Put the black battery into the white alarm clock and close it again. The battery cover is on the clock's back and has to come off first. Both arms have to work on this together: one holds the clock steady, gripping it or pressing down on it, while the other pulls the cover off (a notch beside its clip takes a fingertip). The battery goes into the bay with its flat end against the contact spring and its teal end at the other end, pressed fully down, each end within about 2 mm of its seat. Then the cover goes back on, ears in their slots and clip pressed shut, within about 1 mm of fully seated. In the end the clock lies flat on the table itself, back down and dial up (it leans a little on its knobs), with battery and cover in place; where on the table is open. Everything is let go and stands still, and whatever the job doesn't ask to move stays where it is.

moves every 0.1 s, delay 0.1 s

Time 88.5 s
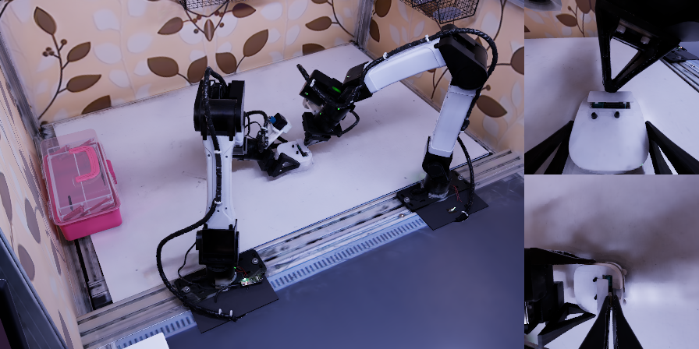C544 R532722511463590525591530527001 L522728508588538527529498404088

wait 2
R500501500
R500503501
R500504501
R499505502
R499506501499500501500
R499507501
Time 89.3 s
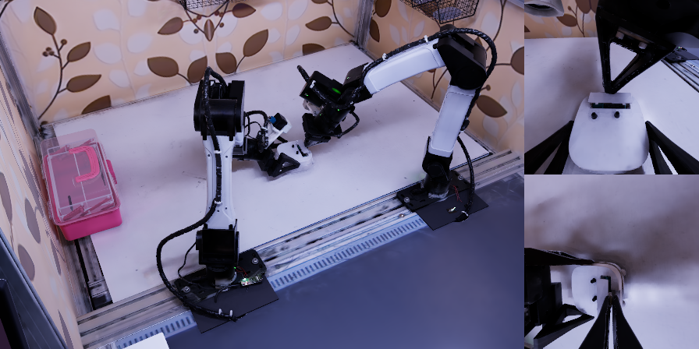C544 R532723511463590525592530527001 L522728508588538527529498404088

R499506500499499503500
R498504500499499503500
R499504500499499503500
R499503500499499503500
R500503500500499503500
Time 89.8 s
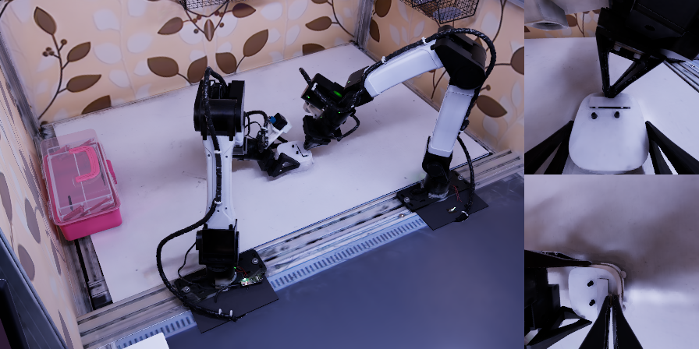C544 R532725511461589523591533526001 L522728508588538527529498404088

R500502500500500504500
R500500500500500503500
hold
hold
hold
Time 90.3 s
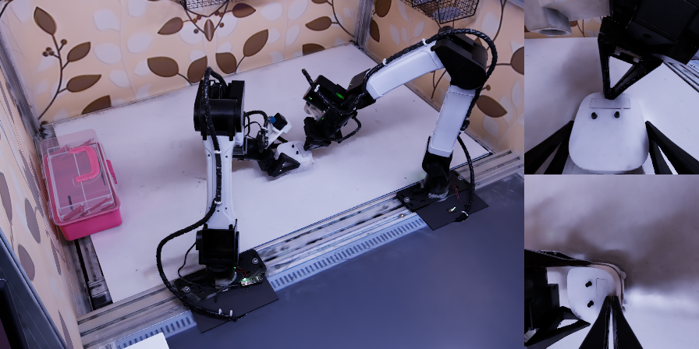C544 R532726511458588523590536526001 L522728508588538527530498404088

hold
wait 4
R500501500
hold
R500501500500500500508
R500501500500500500508
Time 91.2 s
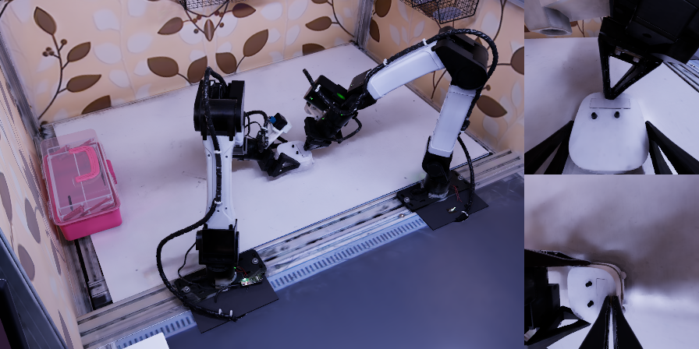C544 R532726511457587523589537526001 L522728508588538527530498404088

R500502500500500500506
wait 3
R499497500
R499494501500500499500
R499488501
R499482501
R499482501
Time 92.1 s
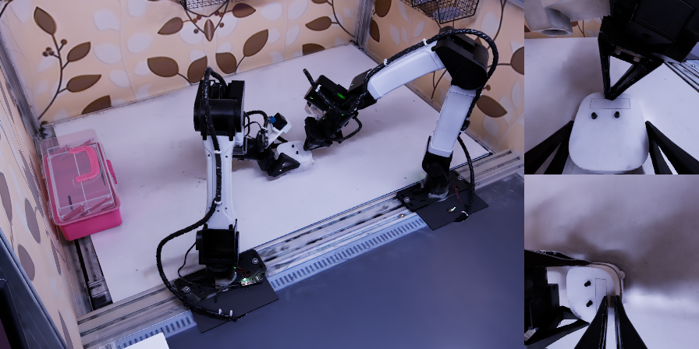C544 R533726511458588523590536526006 L522728508588538527530498404088

R498484501
R498486501
R498488501
R497487502
R496486502
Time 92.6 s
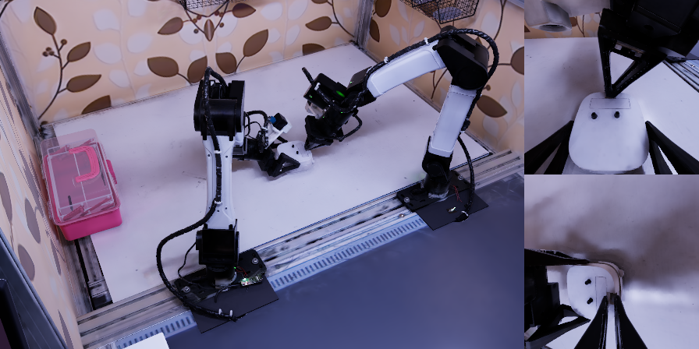C544 R533725511460589522590535526006 L522728508588538527530498404088

R496488502
R498492501
hold
hold
hold
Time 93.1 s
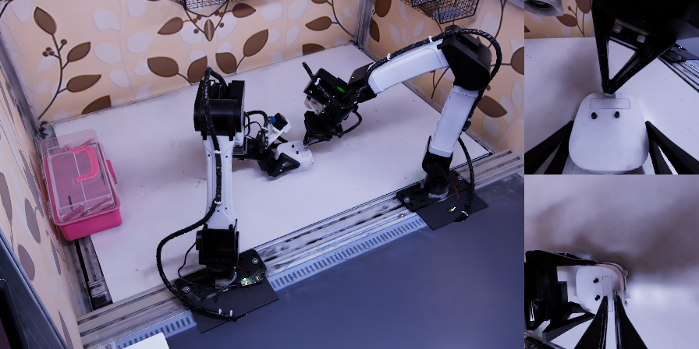C544 R532722511458588523590536526006 L522728508588538527530498404088

hold
hold
R497502499500500500493
R494505497500499500493
R493508495
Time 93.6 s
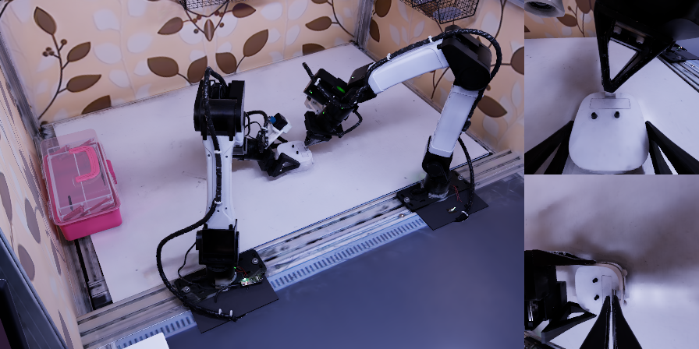C544 R532722511458588523590536526000 L522728508588538527530498404088

R491510494
R491510495
R494512498
R495512501
R496513501
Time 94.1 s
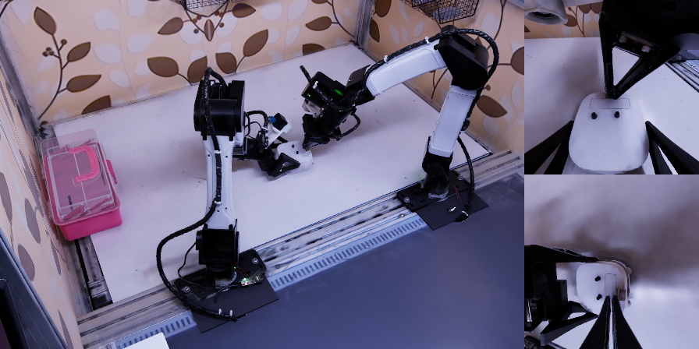C544 R531723510458588522589536527000 L522728508588538527530498404088

R498516500
R500517500
R501519499
R503518499
R504517499
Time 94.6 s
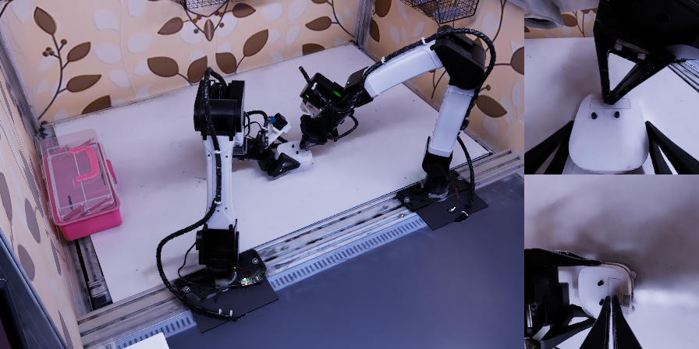C544 R529724510456587522589538527000 L522728508588538527530498404088

R504515499
R504514498
R504514498
R504514498
R504512499
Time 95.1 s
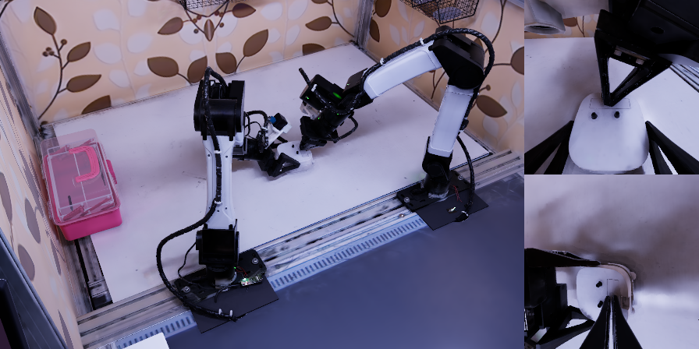C544 R529725510456587522589538527000 L522728508588538527530498404088

R504510499
R504510498
R505510498
R505510498498500497500
R505510498498500497500
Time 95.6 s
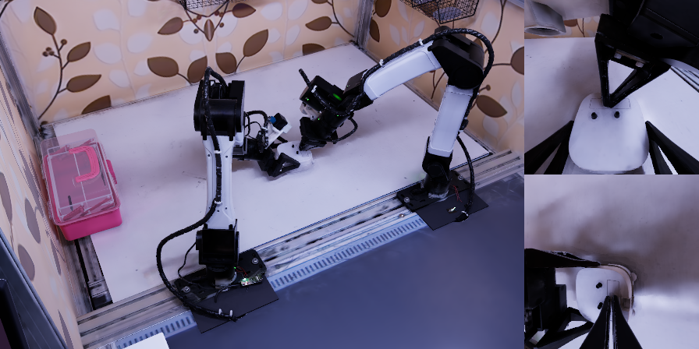C544 R529725510456587523588538527000 L522728508588538527530498404088

R505510498498499497500
R505510498498499497500
R505510498498499497500
R505510498498500497500
R505510498498500497500
R503503499499500498500
R502495499
R501488500500500499500
R499481501
R500463499500500504524 L500490500
R500445497500499508524 L500480500
R497435494499499513517 L498477499494497498490
R493432491499498515500 L496476500489495497490
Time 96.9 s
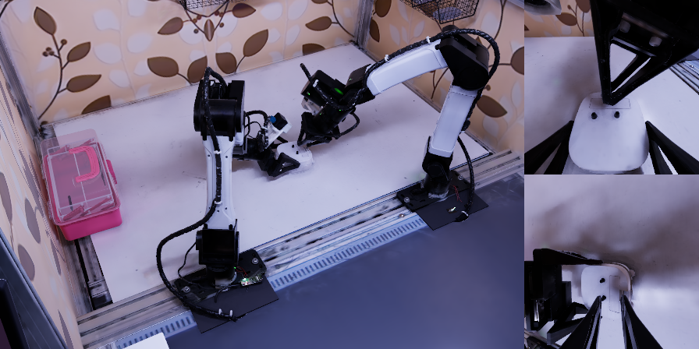C544 R529719510455586524588539527023 L522728507588539526530496405088

R492446489498498513500 L496476502490494496490
R488453485497497512500 L496476504489493495490
R483454482496497513500 L494474505488492494490
R481455483496497513500 L493474506489492495490
R474453485497498516500 L493473507489492494490
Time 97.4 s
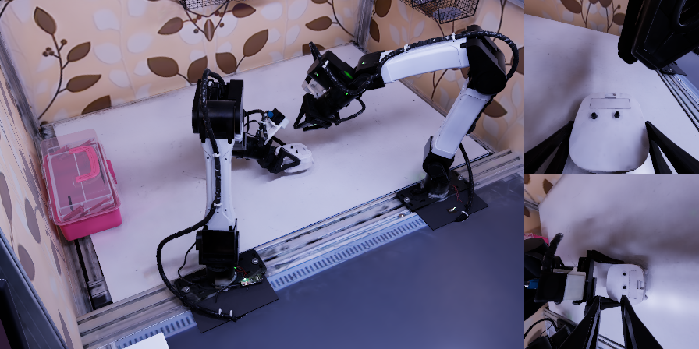C544 R525704507443579523582551528023 L521726505588541524536476410088

R469453486497498517500 L493472507488492494490
R469456488497498517500 L494473507490492494490
R475464492498498514500 L493472506487491493490
R484474496498498510500 L492471505485490492490
R490481497499498507500 L491470505483490491490
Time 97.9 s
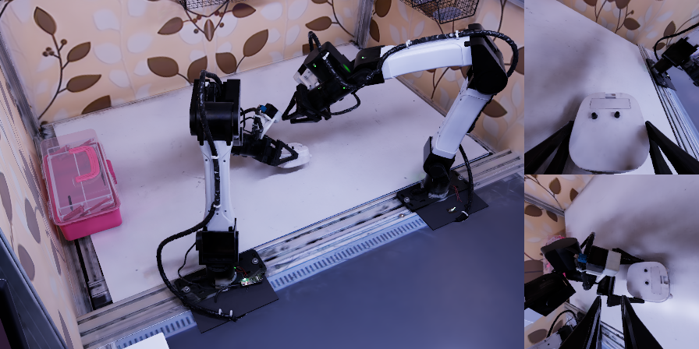C544 R517695503434572520575561527023 L519723505587542525544456421088

R491481497499498506500 L491469505482489491490
R491481498499498506500 L492469505481489490490
R492481498499498506500 L493469503481489489490
R493483498500499505500 L493469503480489489490
R496489499500499504500 L493469502480489489490
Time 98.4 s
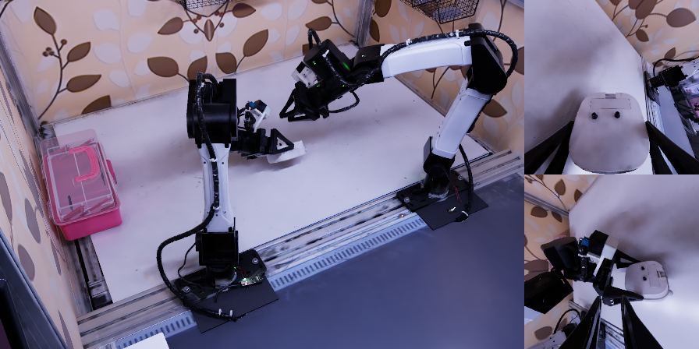C544 R516692502431570519572564527023 L515720505586544526550433446088

R499494499 L493468503481490489490
R500496499 L493468502481490488490
R501497500 L493468502481490488490
R501497500 L493469501481489488490
R501497500 L494469501481489488490
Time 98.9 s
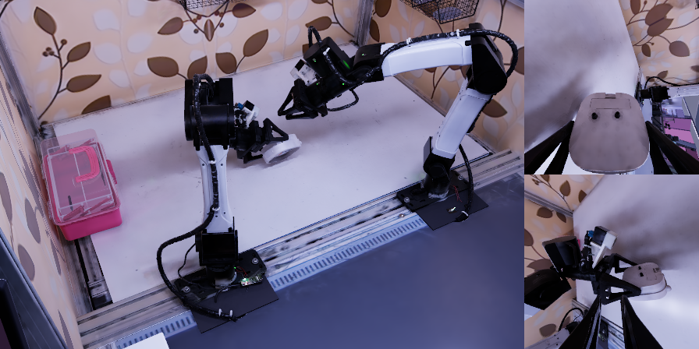C544 R515691502430569518571565527023 L512717504586544526550417477088

R501498500 L494468501481489488490
R501498500 L494469502481489487490
L493469502481489487490
L493469501481489487490
L493469501481490487490
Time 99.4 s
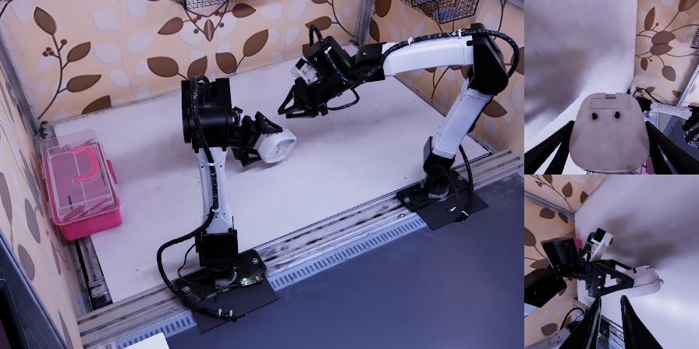C544 R515690502429568519570566527023 L509715504586544526543410511088

L493468501481490487490
R501502500 L493469501481490487490
L494470500481489488490
L494470499481489488490
L494470500481489487490
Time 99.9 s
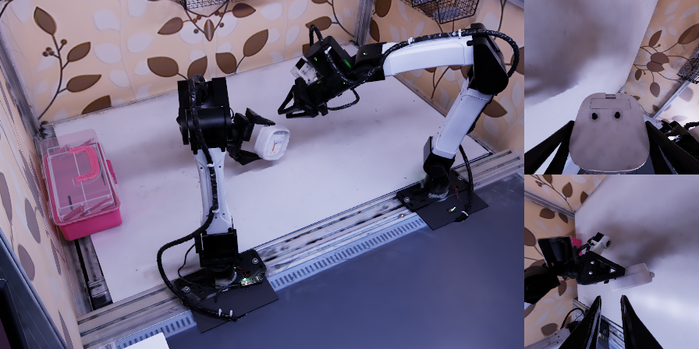C544 R515689502429568519570566527023 L505712503586543527529415543088

L493470501481489487490
L493470500480489487490
L493470500480489487490
L493470499480489487490
L493471499480489486490
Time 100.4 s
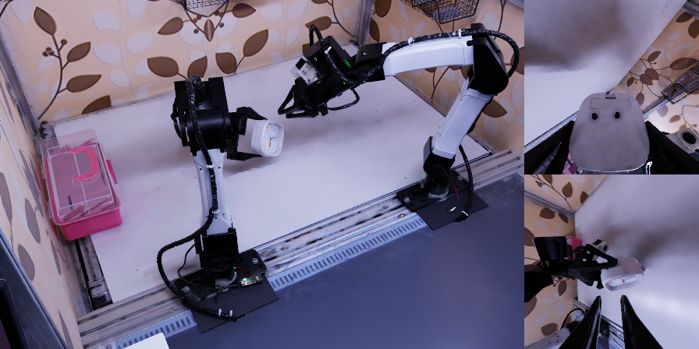C544 R515689502429568519570566527023 L502709503586543528512430570088

L494471498480489486490
L494471498480489486490
L494470498480489486490
L493469499480488486490
L494470499481489486490
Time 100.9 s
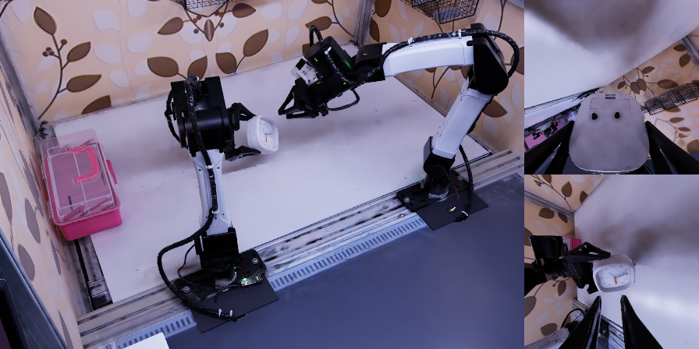C544 R515690502429568519570566527023 L499706502587541528493453588088

L494470498482489487490
L496472499486492489490
L496472499486492489490
L496472499486492488490
L497474498488493489490
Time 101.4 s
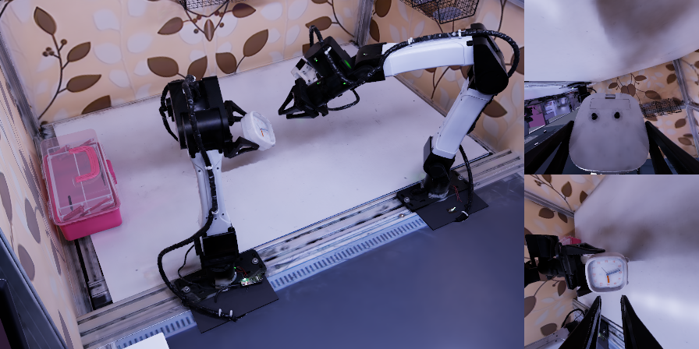C544 R515690502429568519570566527023 L496704502586540530478476595088

L499476498493495491490
L501478499497497493490
L501478499500499494490
L501478500502499495490
L501478500503499495490
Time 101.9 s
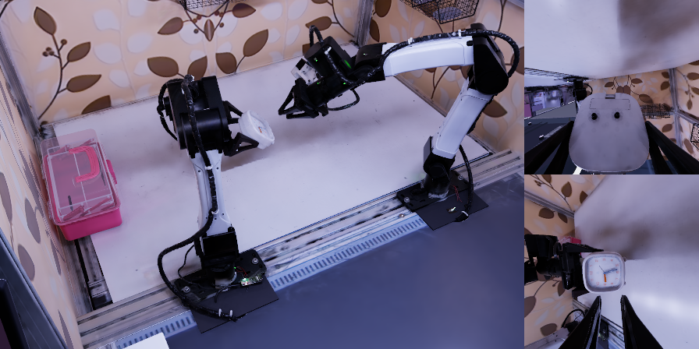C544 R515690502429568519570566527023 L495702502587540530472488595088

L501481500503500496490
L501487500503500497490
L500494501
hold
hold
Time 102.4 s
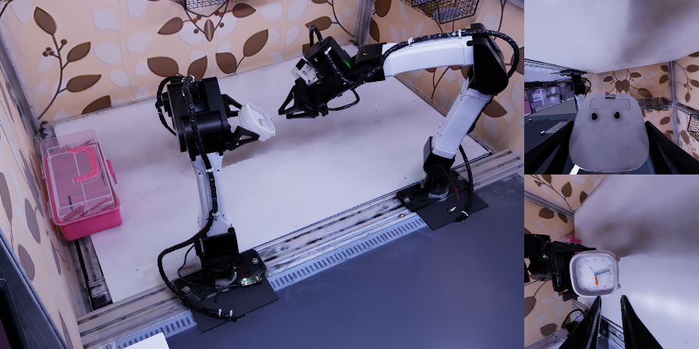C544 R515690502429568519570566527023 L495697502588535532471486595088

L500502499
L500502499
L500502499
L500502499
L500502499
L500502499
L500502499
L500502499
L498500499494497498490
L496498498488495496490
L495497498486494495490
L497497499490496496490
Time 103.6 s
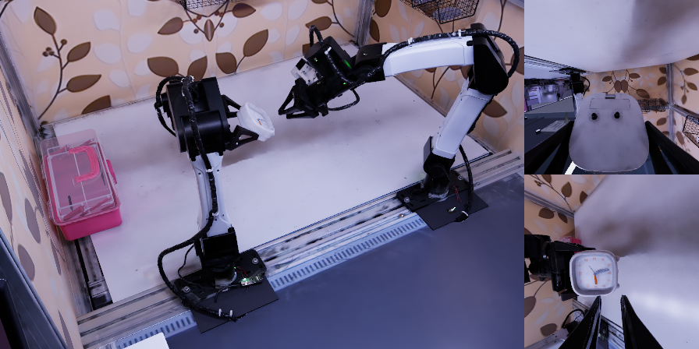C544 R515690502429568519570566527023 L494697502588535532469492595088

L499496501494498498490
L500496502
L500496502
L499496503
L499496503
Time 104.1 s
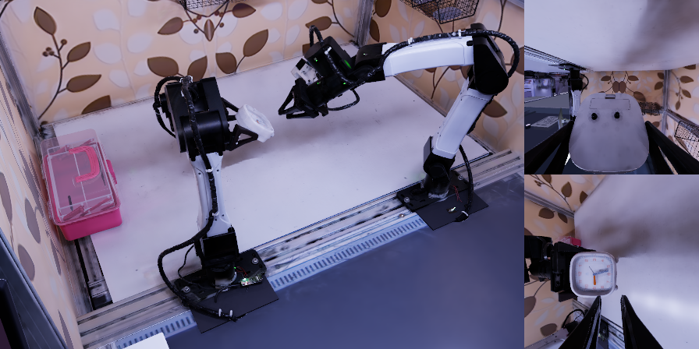C544 R515690502429568519570566527023 L494697501588535532466499594088

L499496503
L500499502
hold
hold
hold
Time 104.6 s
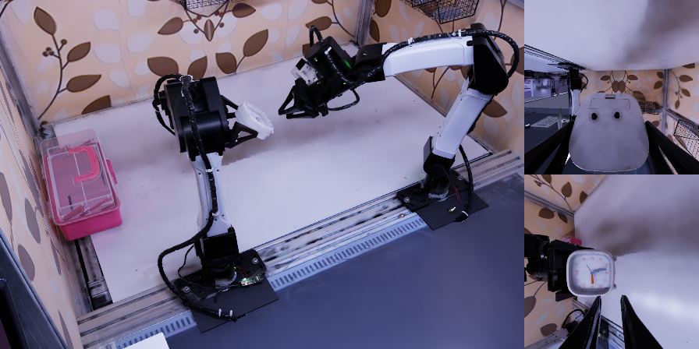C544 R515690502429568519570566527023 L494696502588535532466499594088

R493509504500501501500
R488516507500502501500
R485521509499503502500
R486520509499503501500
R486517508499503501500
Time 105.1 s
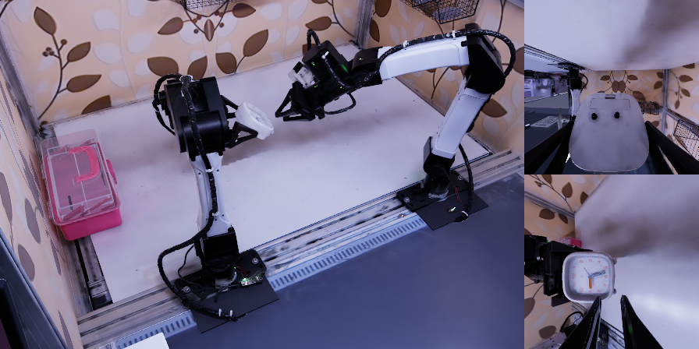C544 R513693503428567519570566528023 L494696502588535532466499594088

R486512507
R487511507
R489512507
R490511507
R490511507
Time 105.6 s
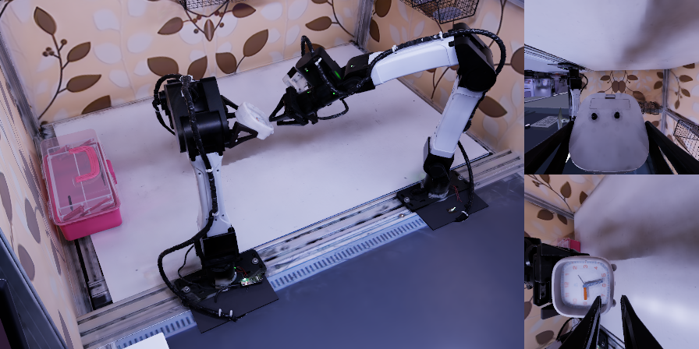C544 R509697504428566520569567527023 L494696502588535532466499594088

R490511506
R490510506
R492507505
R494504505
R495502505
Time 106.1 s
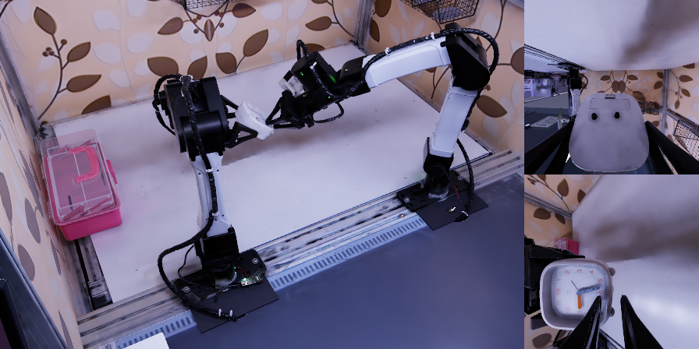C544 R507700504428567520569567527023 L494696502588535532466499594088

R496502505
R496503505
R496503505
R496502504
R497500503
R497498502
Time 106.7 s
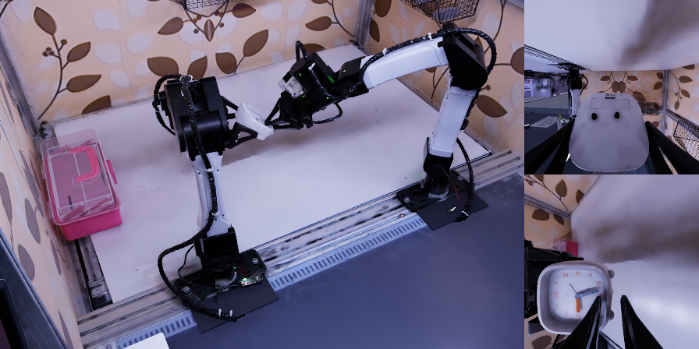C544 R506701505428567520570567526023 L494696502588535532466500594088

R498498501
R499498501
hold
hold
hold
R500499499500500500476
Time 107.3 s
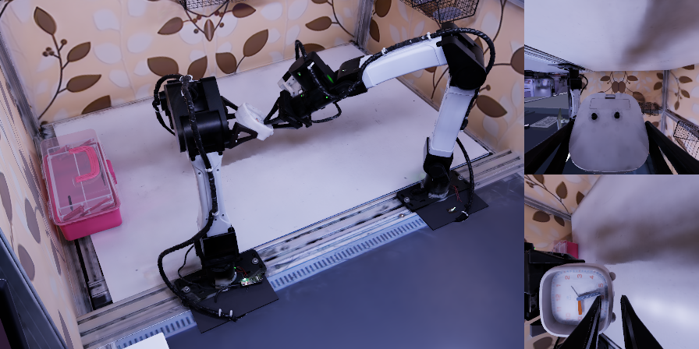C544 R506700506428567520570567525023 L494696502588535532466500594088

R500499499500500500476
R500500499500500500492
R500500499500499500493
R500500499500499500493
R500500499500499500493
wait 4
L500499500501500500514
L500499500501500500505
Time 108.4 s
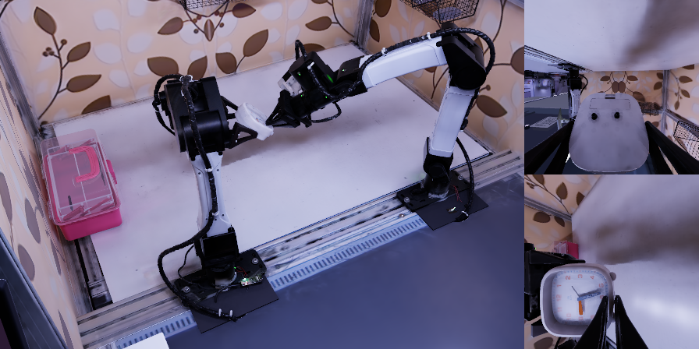C544 R506700506428567521570567525006 L494696502588535532466499594088

hold
hold
hold
hold
L493499497
L486496494
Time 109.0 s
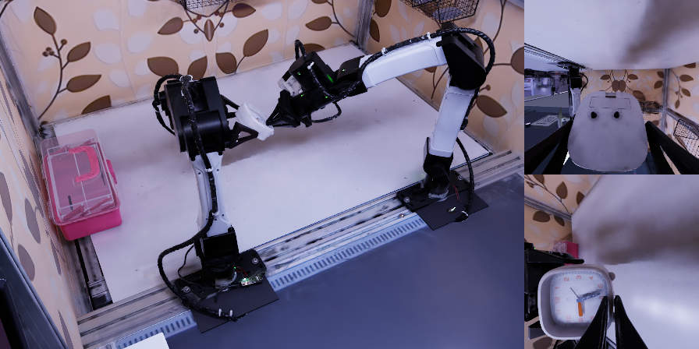C544 R506700506428567520570567526006 L494696502588534532466499594092

L480494492
L478493492
L472493488
L467494484497501500500
L475497484496502499500
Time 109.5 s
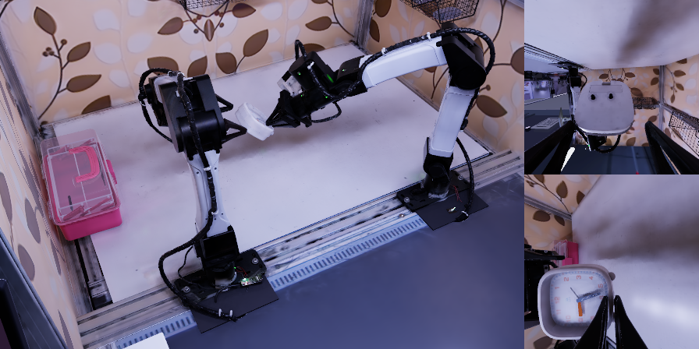C544 R506700505428567520569567526006 L485691501587534535464495593092

R508505502503500493494 L487501483499507504500
R515510504506499486494 L498505483503513509500
R521513506508499481494 L499508485506516514500
R524513510510499478494 L497510486507518517500
R526514510511499477494 L497513486507518518500
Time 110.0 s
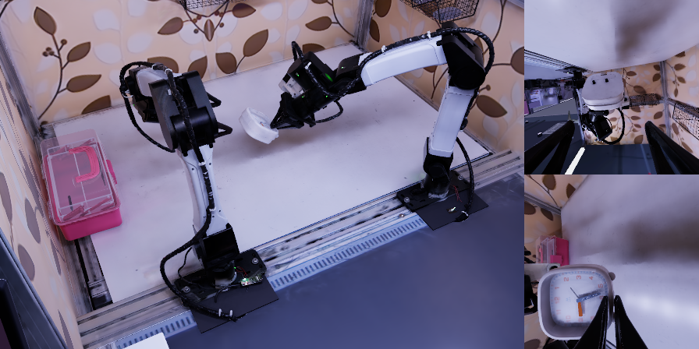C544 R509703506436574521576558529006 L479688498587538533471484594092

R529516510511499475494 L496513486508519519500
R531517509512498474494 L496514485508519519500
R531517509512498473494 L495513485508519520500
R532518508512498473494 L495513486508519520500
R532518509512498474494 L495512486508519521500
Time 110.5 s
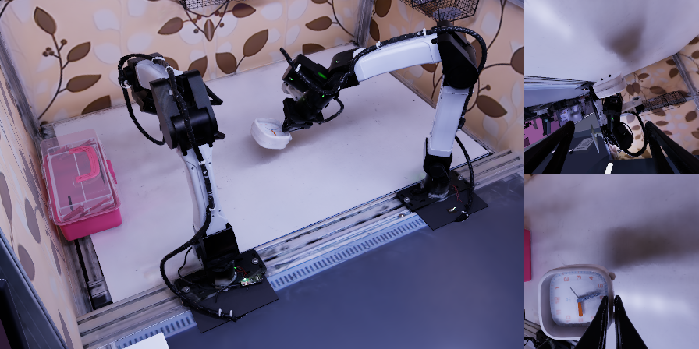C544 R518708508457586527587532537006 L477689495582551525494465593092

R534521509512498473494 L494510486509520521500
R534523510513498473494 L493507486510520521500
R534526510513498473494 L492505486512519522500
R534528511513498473494 L492503486512519522500
R527525509511499480494 L492503487513519523500
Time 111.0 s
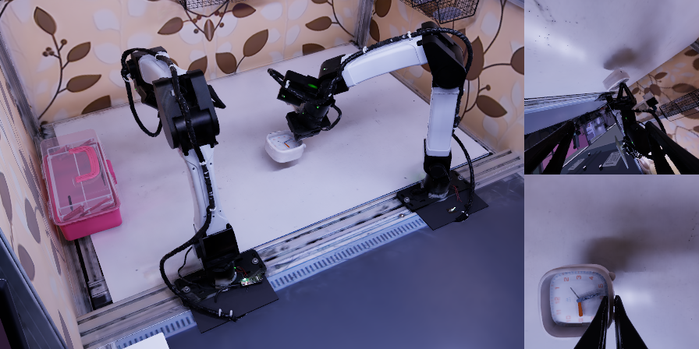C544 R527717510482592535590502543006 L476691493574564518520453586092

R521522507508500486494 L490505489513519523500
R517516505506501491494 L489507490513519523500
R513512504505501494494 L488508491513519523500
R511510504505501495494 L489509490513519523500
R510509504505501495494 L488510491513519523500
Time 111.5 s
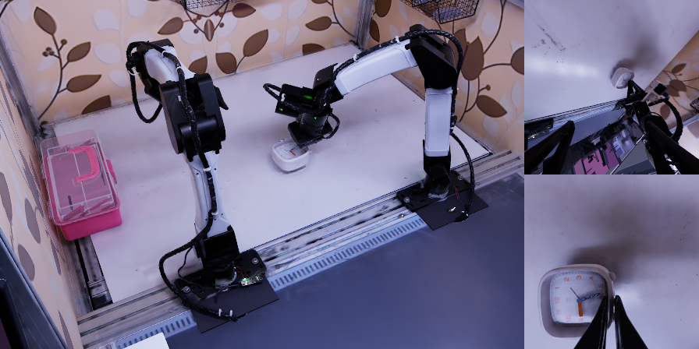C544 R530723511490591539589491544006 L474690490562576518547446570092

R511508503504501494494 L488509492513519523500
R511508503504501494494 L486509493513519523500
R512506503504501494494 L486509494513519524500
R512506503504501495494 L486508494513519524500
R512505503504501495494 L485507495514519524500
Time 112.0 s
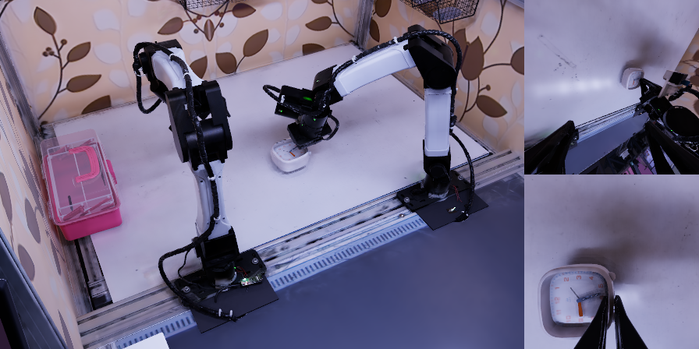C544 R530724511490591540589491544006 L473690487549585520570448549092

R512505502504501494494 L485507496514519524500
R510504502503501495494 L484507497514518524500
R508503501502500496494 L484506498514518524500
R507502501501501497494 L484506499514518524500
R506501500 L484505500515518525500
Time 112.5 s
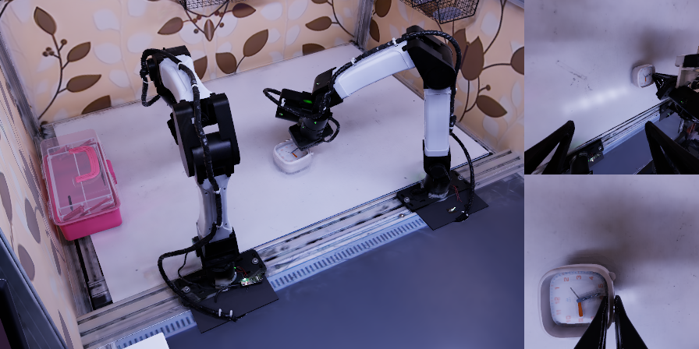C544 R532725512493590543589486543006 L471691484535589528588458524092

R503500500 L484505501515518525500
L483503502515518525500
L482502503515518525500
L482502503516517525500
L483502503516517525500
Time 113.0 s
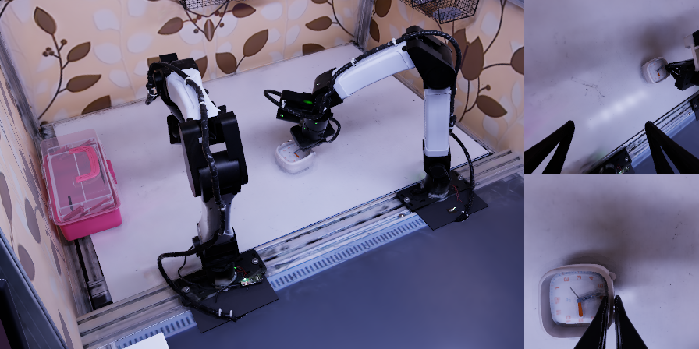C544 R533725512495590543589484543006 L468692481521589540598478497092

L483501504516517525500
L484499507512513520500
L485500509507508515500
L487500509504504511500
L488502507502502509500
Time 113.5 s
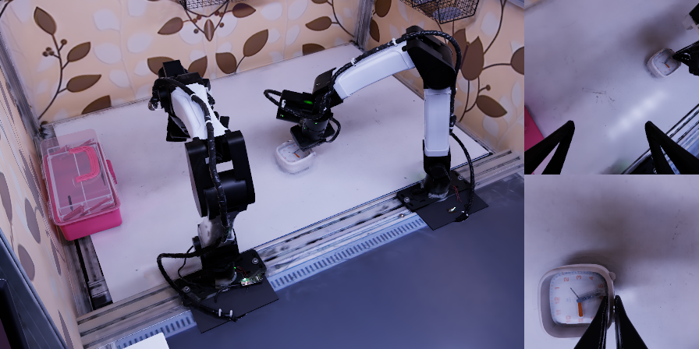C544 R533725512495590543589484543006 L467692480515586549598494481092

L489503506501501507500
L490503505501500507500
L492503504501500505500
L494503503500500504500
L496502502
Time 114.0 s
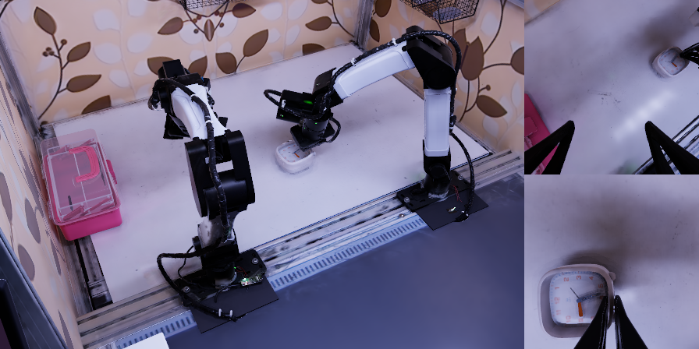C544 R533725512495590543589484543006 L465692482511586550598500480092

L499501501
hold
hold
hold
R499500500500500500518
R499500500500500500518
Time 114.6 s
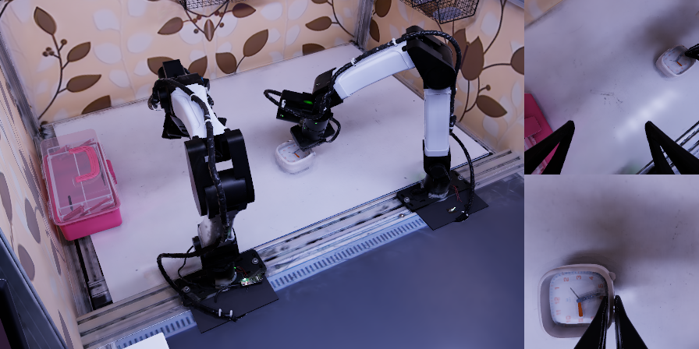C544 R533725512495590543589484543007 L464692482509586550598502480092

R499500500500500500514
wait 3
R500496498
R500491495
R501487493
R502484493
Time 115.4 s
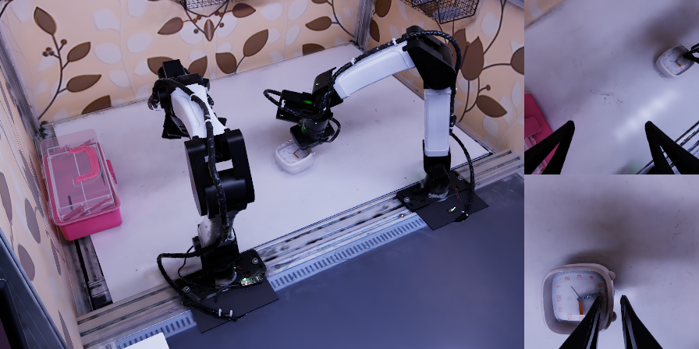C544 R533724511495590543589484543022 L464692482509586550598502480092

R504474489500500500532
R506464486500500500532
R506455483500500501517
R508451482
R511465489
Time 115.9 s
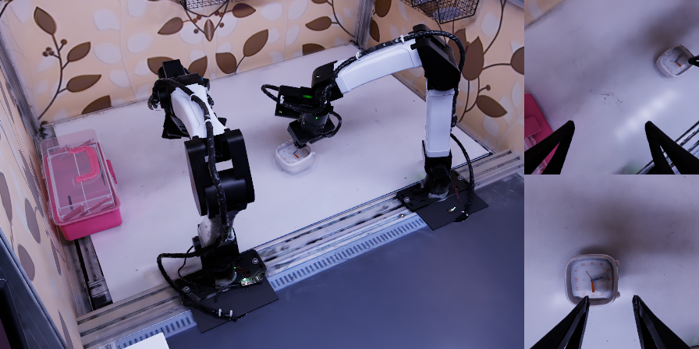C544 R531715506494590542588485544054 L464692482509586550598502480092

R512480495
R513491500
R510494501
R507493501
R505493501
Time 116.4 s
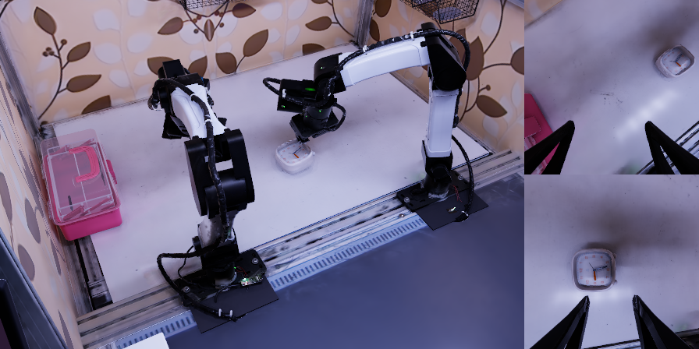C544 R533710504495591542589485544054 L464692482509586550598502480092

R504493501
R503494501
R501496501
hold
hold
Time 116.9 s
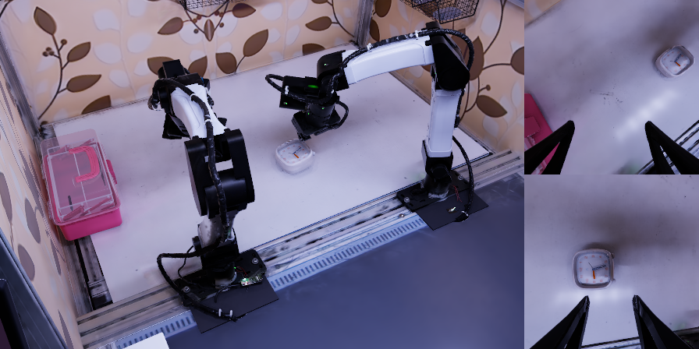C544 R534708504494590543589485543054 L464692482509586550598501480092

hold
hold
hold
hold
hold
